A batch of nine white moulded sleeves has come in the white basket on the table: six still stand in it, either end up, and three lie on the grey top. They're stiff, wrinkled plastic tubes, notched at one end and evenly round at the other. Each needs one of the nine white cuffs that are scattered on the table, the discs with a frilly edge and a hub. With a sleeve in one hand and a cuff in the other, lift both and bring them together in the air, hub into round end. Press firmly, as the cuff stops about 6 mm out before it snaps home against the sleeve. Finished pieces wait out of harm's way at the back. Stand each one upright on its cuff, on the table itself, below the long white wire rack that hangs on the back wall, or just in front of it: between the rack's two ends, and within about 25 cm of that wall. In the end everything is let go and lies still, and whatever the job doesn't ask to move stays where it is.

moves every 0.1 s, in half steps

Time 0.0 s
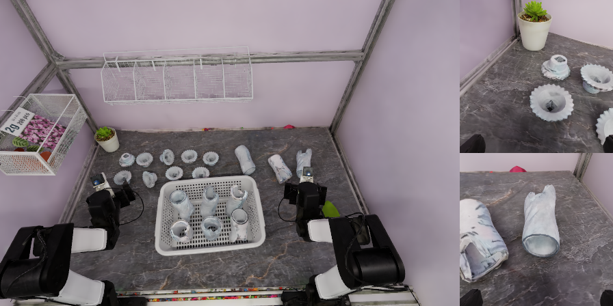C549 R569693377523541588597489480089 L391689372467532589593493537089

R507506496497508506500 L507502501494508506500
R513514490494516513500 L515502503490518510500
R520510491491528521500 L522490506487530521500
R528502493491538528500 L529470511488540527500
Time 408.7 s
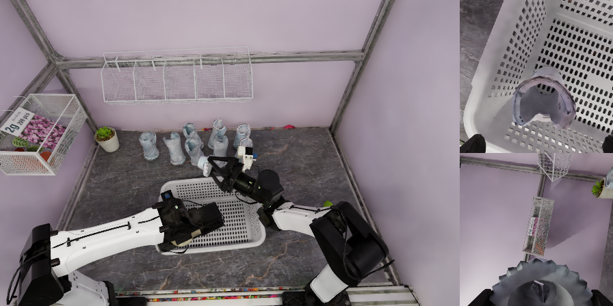C549 R483645364413483547491598518070 L462677325479589541589500545088

L494498506
hold
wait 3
L510504506502506496500
L519512512503512494500
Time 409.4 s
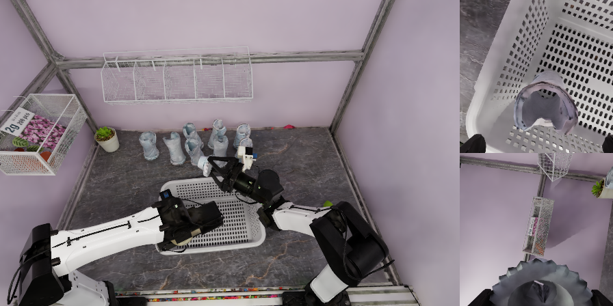C549 R483645364413483547491598518070 L461677326479589541589500546088

L521528520504520491500
L518542524506528490500
L514548524506528490500
L514544524507528489500
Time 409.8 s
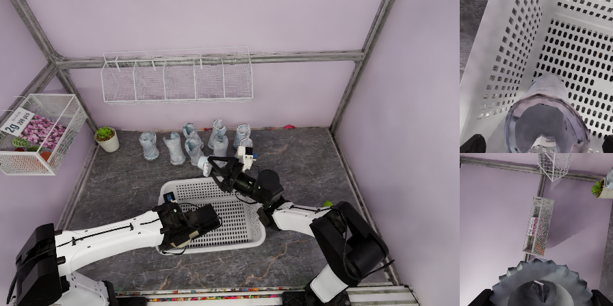C549 R483645364413483547491598518070 L460685328481588543592501538088

L516538523506520487500
L515534522505514488500
L516522516505510488500
L516518512503508489500
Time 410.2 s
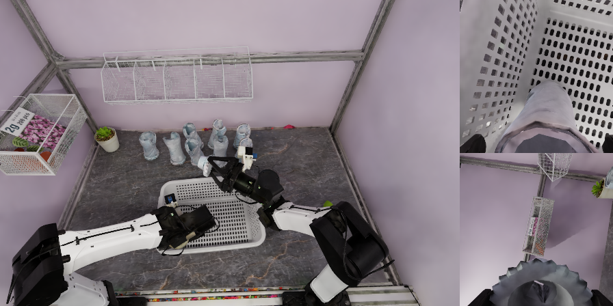C549 R483645364413483547491598518070 L459691331484588545594500534088

L514516508502508492500
L511516507501506493500
L508516507499504494500
L509514504499504494500
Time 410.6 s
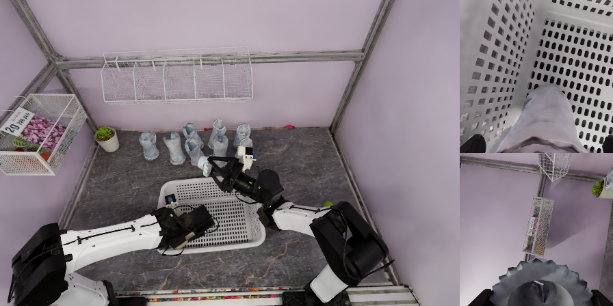C549 R483645364413483547491598518070 L459693332485588546594498534088

L507516501498504497500
L503520498
L503518498
L505514497497504499500
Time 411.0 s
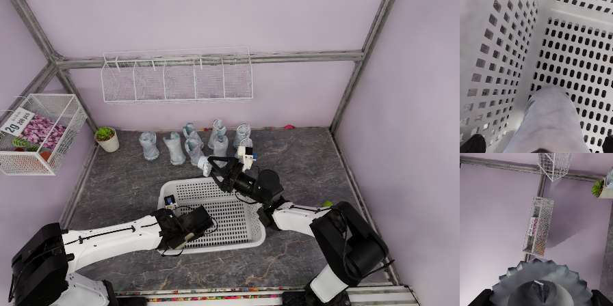C549 R483645364413483547491598518070 L458695332485588545594499534088

L508508498
L509508500
L511506499
L511506499
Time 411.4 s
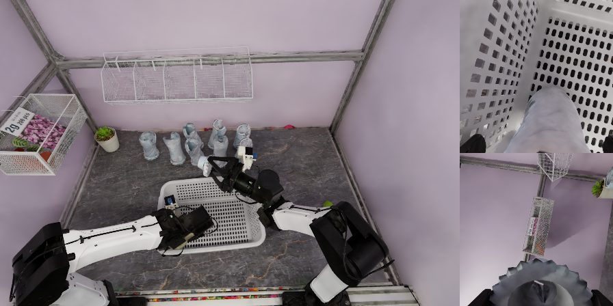C549 R483645364413483547491598518070 L458695332485588545594499534088

L508506498
L507504496496504498460
L505504497497502499460
L502502496497502499460
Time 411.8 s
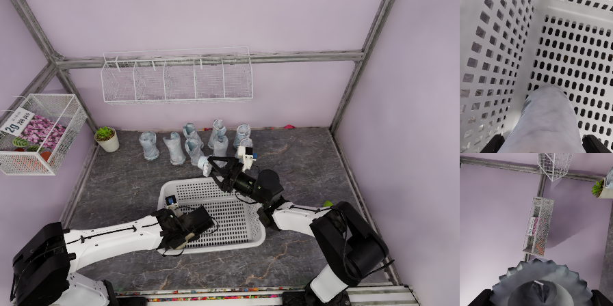C549 R483645364413483547491598518070 L459696332486588545594498533058

L501502497497500499460
L501502497497500499460
L501502497497500499460
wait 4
R501502497500498500490 L493490492496500505490
R501502497499496498490 L484476488492500509490
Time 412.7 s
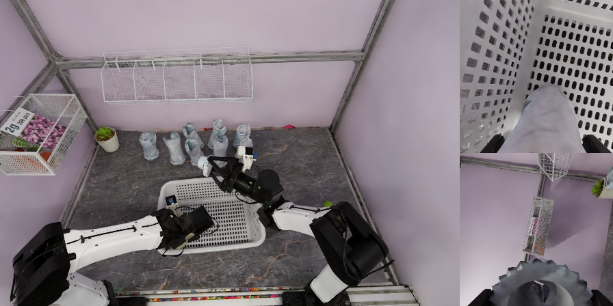C549 R483645364413484547491598518070 L459696332486589544595499532058

R502504496501494497490 L487446494493500511490
R502504496501492497490 L493420504496500509490
R502506496502492496490 L498406513503500505490
R506506499502492495490 L497404527511498499490
